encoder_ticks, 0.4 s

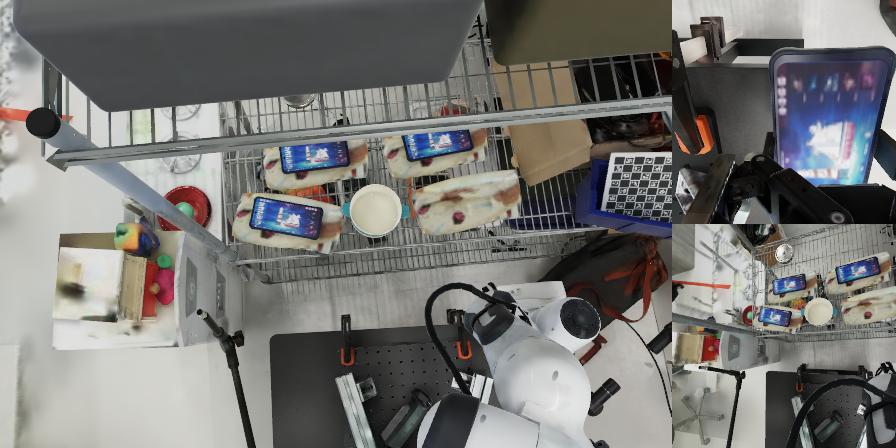R joints 9 22 -37 -152 27 160 123, 299 -234 78, -13 0 -99, 8 -100 -1, 79. Camera 339 165 1311, 19 0 -98, -1 -100 0
2152,2296,1622,322,2351,3869,3445,79

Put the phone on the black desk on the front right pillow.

2164,2297,1612,326,2328,3860,3478,39
